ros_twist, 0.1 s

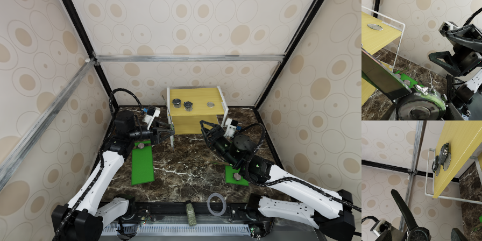R 254 -45 385, 82 57 -2, 11 -20 -97, 58. L 254 93 365, 21 -97 -9, -91 -23 36, 47. Camera -119 53 876, 64 0 -77, 0 -100 1

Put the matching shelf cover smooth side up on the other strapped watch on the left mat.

right_twist: {linear: {x: 0.030, y: -0.009, z: -0.011}, angular: {x: -0.50, y: 0.05, z: 0.07}}
right_gripper: {position: 0.057}
left_twist: {linear: {x: 0.010, y: 0.081, z: -0.050}, angular: {x: 0.43, y: -0.13, z: 0.23}}
left_gripper: {position: 0.041}
